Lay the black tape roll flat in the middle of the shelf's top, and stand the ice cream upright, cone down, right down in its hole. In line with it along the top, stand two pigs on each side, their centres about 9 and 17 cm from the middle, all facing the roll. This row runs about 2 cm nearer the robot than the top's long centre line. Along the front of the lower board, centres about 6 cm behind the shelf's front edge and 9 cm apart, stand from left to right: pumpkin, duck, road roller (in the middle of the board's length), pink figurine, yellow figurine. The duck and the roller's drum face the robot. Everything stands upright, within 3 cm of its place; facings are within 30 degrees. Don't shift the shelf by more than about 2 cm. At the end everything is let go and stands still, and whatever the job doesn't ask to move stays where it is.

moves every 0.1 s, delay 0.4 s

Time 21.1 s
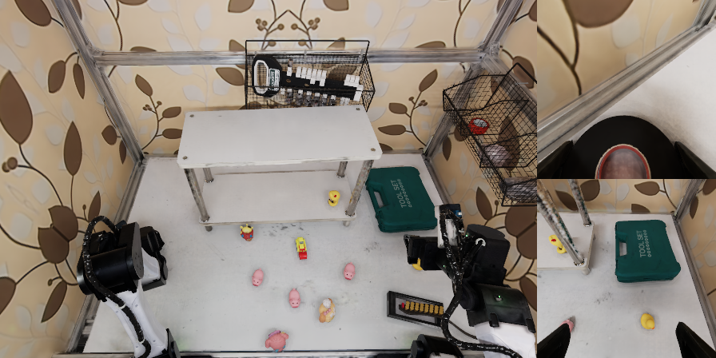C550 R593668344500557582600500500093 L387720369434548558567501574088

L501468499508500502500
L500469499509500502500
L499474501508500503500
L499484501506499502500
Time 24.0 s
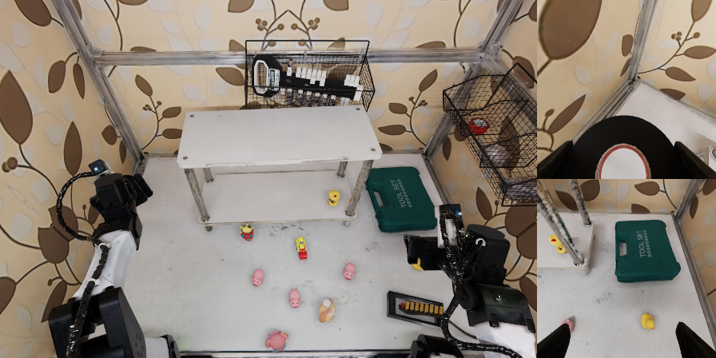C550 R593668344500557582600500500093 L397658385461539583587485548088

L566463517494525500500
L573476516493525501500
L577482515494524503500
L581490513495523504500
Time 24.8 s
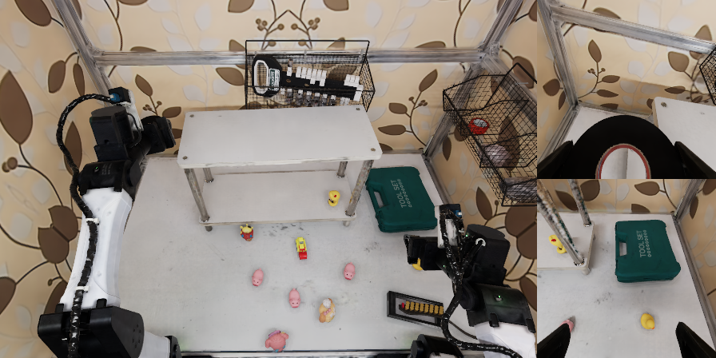C550 R593668344500557582600500500093 L430620395498534594598484508088

L580510510497517508500
L579514509497516508500
L577515509497516508500
L570516508497514508500
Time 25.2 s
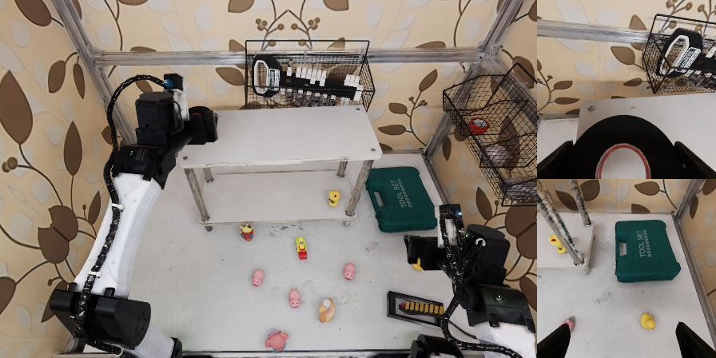C550 R593668344500557582600500500093 L462617399521536591598489482088

L563517507497513507500
L551518506497510506500
L543519505497509505500
L529522504496506505500
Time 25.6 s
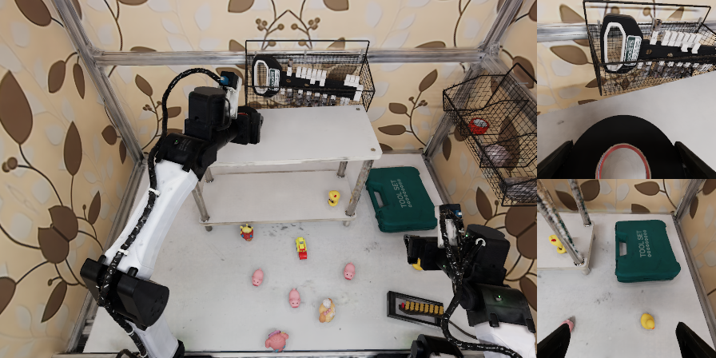C550 R593668344500557582600500500093 L489620401535538585593495464088

L519524503495504505500
L510519503495502504500
L506513503497502503500
L505509503498502502500
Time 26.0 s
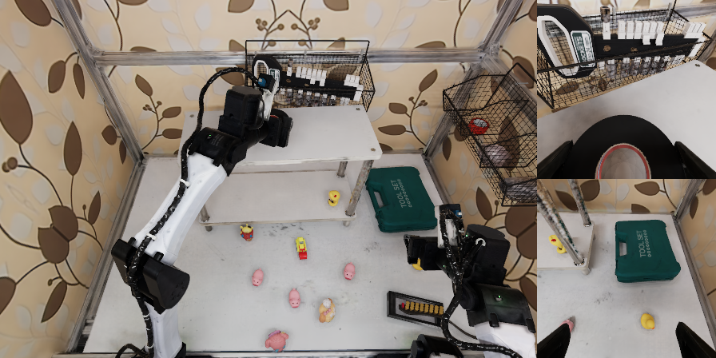C550 R593668344500557582600500500093 L502623403541541582590498456088

L505507502498502501500
L505507502
L505507502
L505507502
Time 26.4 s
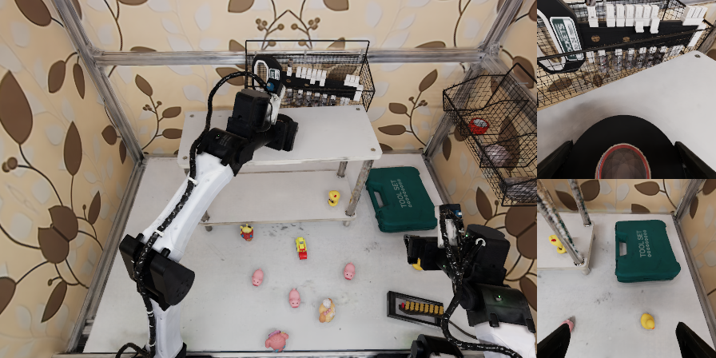C550 R593668344500557582600500500093 L505627403541544580589500455088

L504506501
L503503499
hold
L501498499
L501498499
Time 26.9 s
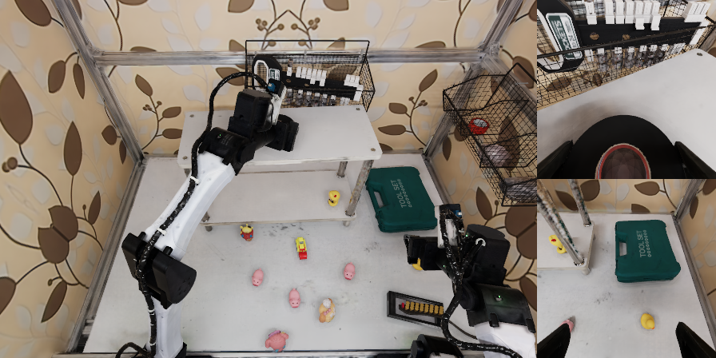C550 R593668344500557582600500500093 L505629404540546579589500455088

hold
hold
hold
L499506499499500501500
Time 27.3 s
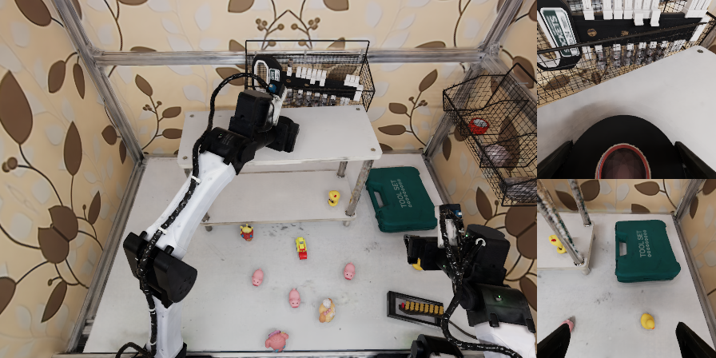C550 R593668344500557582600500500093 L505629404541546579589500454088

L499512499498500502500
L499515499497500502500
L499517499497500502500
L498510499498500502514
L499506499499500501506
L498506498498500501505
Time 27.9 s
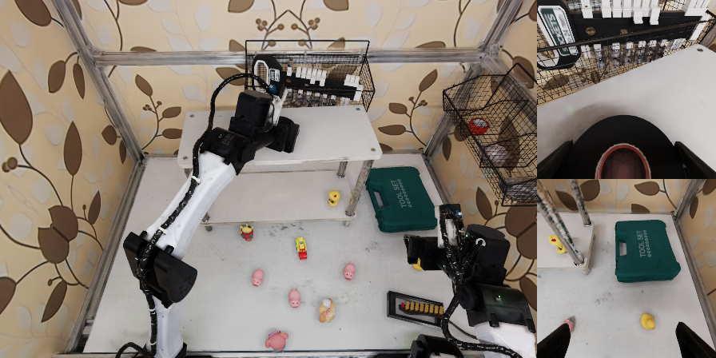C550 R593668344500557582600500500093 L506631403541548578589500454088

L498506498
L498506498
L498506498
L498490498502499499500
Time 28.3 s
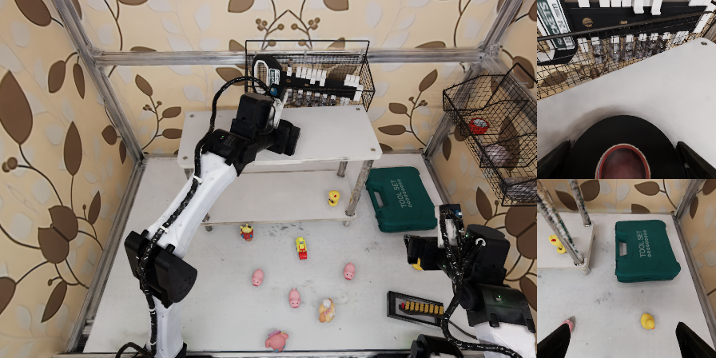C550 R593668344500557582600500500093 L506632404541548578589500454093

L498474499505499497500
L498461499508499495500
L498449499511500493500
L496465487509500495500
L493484475505499498500
L487494454504499499495
L483487439507498498495
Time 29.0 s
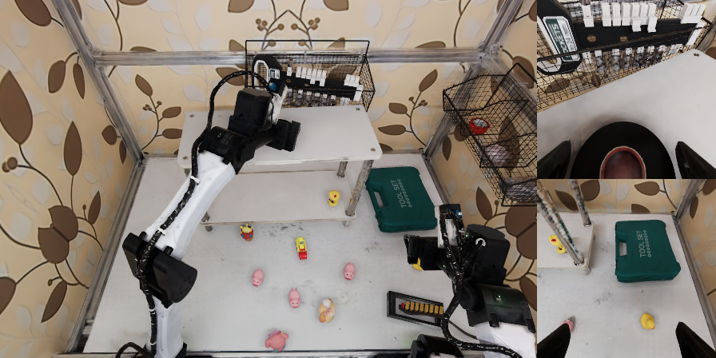C550 R593668344500557582600500500093 L506625403542543580588500453093

L478484429510499497491
L477484428511499496491
L477499438510500495491
L480515448508501495491
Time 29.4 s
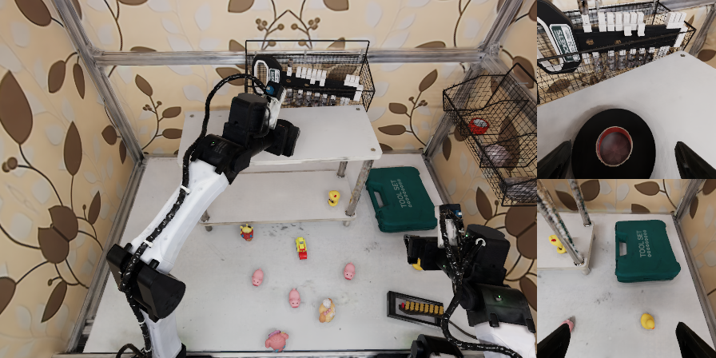C550 R593668344500557582600500500093 L504625394544542580588501452090

L481535467506501495491
L483544480505501495491
L483551496505500495491
L483553506505500495494
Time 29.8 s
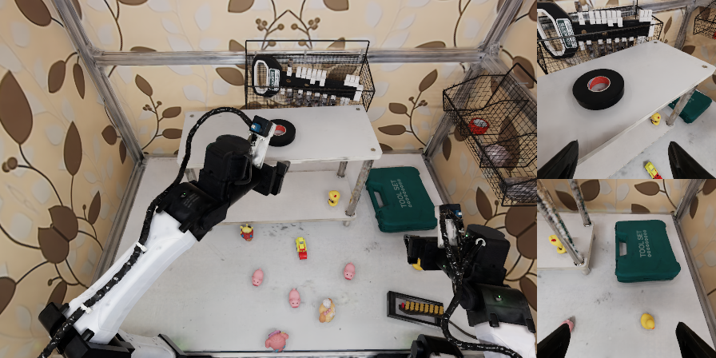C550 R593668344500557582600500500093 L497626366548535580585503448076

L481554514505499495500
L483553517506499495500
L483551517507499495500
L482551518508499495500
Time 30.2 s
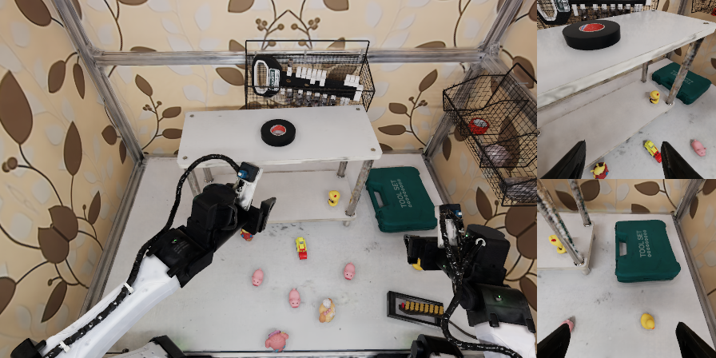C550 R593668344500557582600500500093 L492645359549536580585502447065

L483551516506499497500
L484549514504499498500
L489536512504499498500
L491529511503499498500
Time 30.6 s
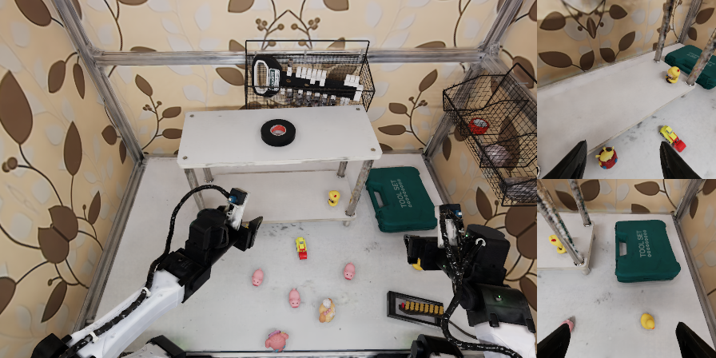C550 R593668344500557582600500500093 L484671363546538580587501450064

L496523509502499499500
L498522507499499500500
L499512505
L499505503
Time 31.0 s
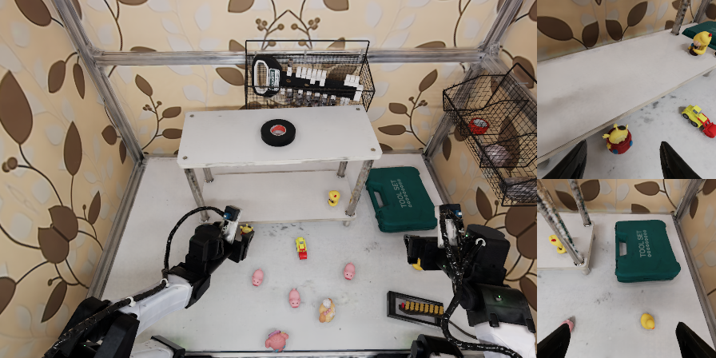C550 R593668344500557582600500500093 L478692365543542580588500452064

L498499502
L498500502
L498502501
L497502501
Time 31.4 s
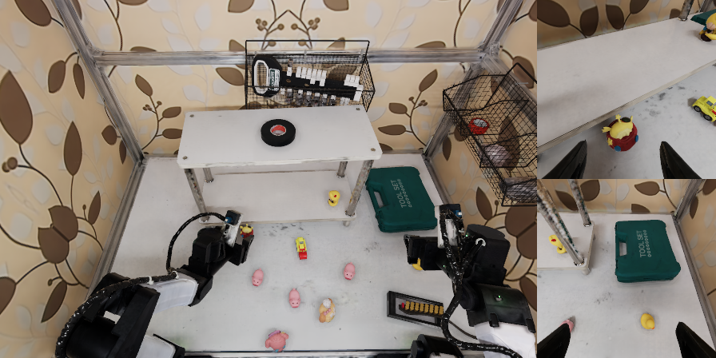C550 R593668344500557582600500500093 L477699367543544579588500453064

L497503500
L498503500
L499503499
hold
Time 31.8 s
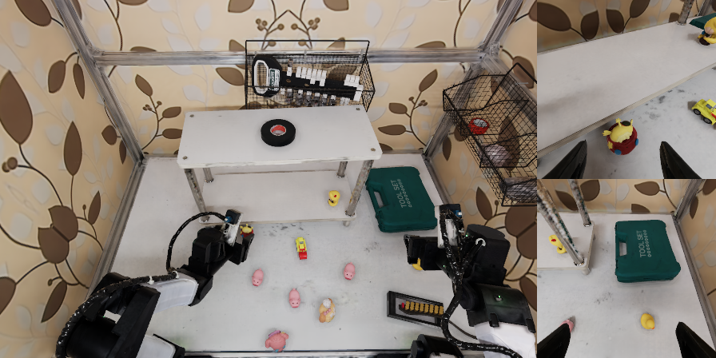C550 R593668344500557582600500500093 L477698367543542580588500453064

hold
hold
hold
L504500510504500498500
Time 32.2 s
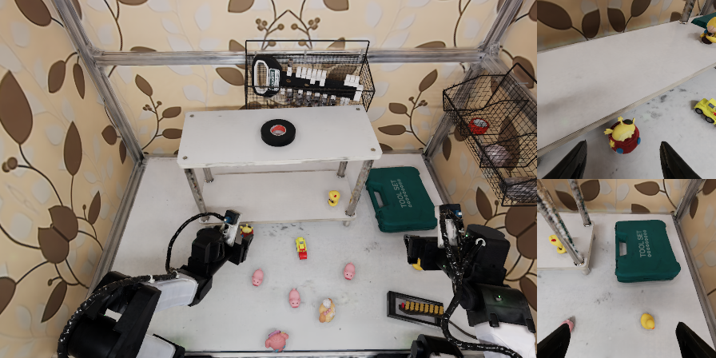C550 R593668344500557582600500500093 L477699367542543580588500453064

L508501519509500496500
L509515522506500497500
L510521522504500498500
L510518519503500499500
L510513519503500499500
L508500514504500499495
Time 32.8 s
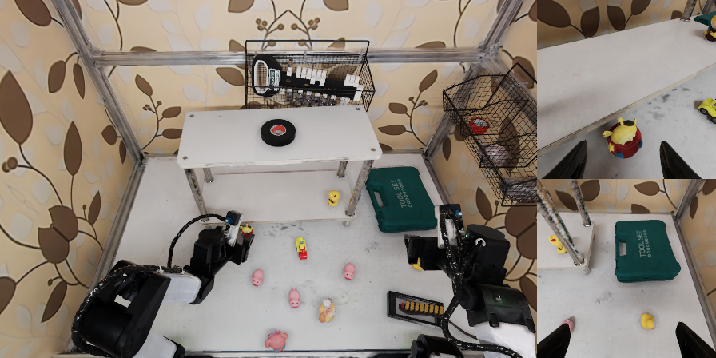C550 R593668344500557582600500500093 L478704369542543580588500453064

L506491510504500498495
L505487507504500498491
L504488506504500499491
L505489506504500499491
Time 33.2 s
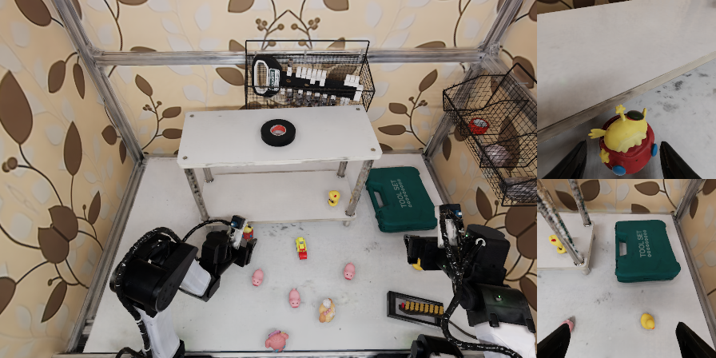C550 R593668344500557582600500500093 L479715372542546578588499453063

L505489506503500499491
L504489506503500499491
L504490506503500499491
L503491505503500499491
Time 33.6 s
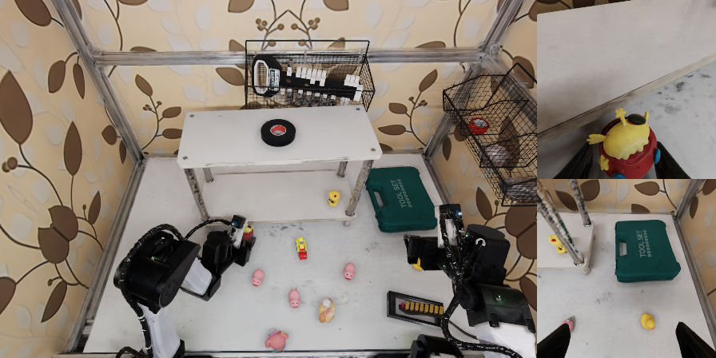C550 R593668344500557582600500500093 L479715373542545579588499453051

L502493503502500499491
L502494502502500499495
L502495502501500499495
L499488496501500500495
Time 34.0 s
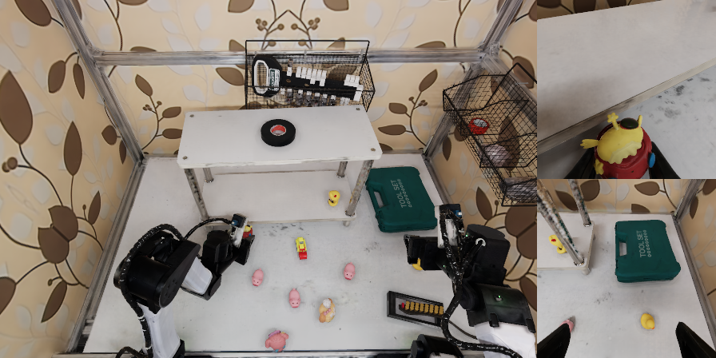C550 R593668344500557582600500500093 L480714374542544579588500453041

L497481490501500500506
L492477478497500502500
L487484467490499504500
L489488464485499507500
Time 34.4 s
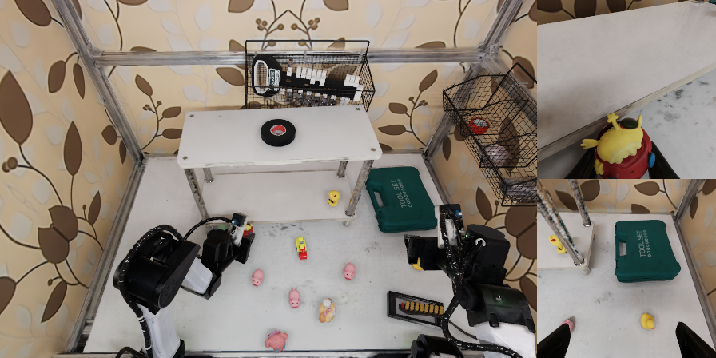C550 R593668344500557582600500500093 L480713374542543580588500453040

L493490467483498508500
L501479474485499507500
L506464482488499505500
L509448486492499503500
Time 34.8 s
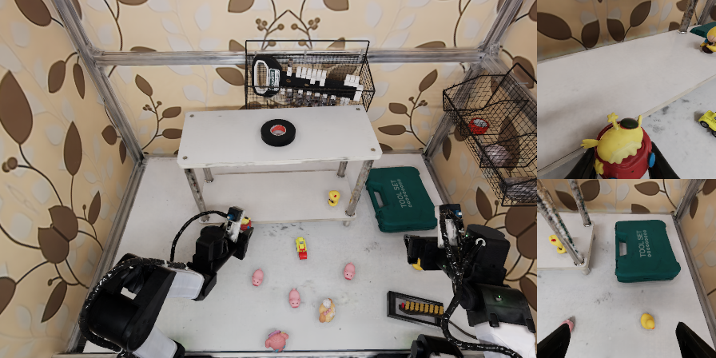C550 R593668344500557582600500500093 L479695370544537582588501452040

L510442487495499502500
L510442487495499502500
L509443488495499502500
L508442492496498502500
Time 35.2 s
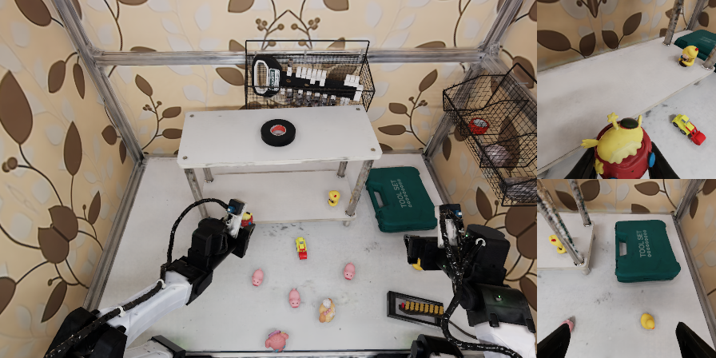C550 R593668344500557582600500500093 L482679365545540580587501451040

L508440495496498502500
L509442505497498501500
L512447515496498502500
L513461530495498503500
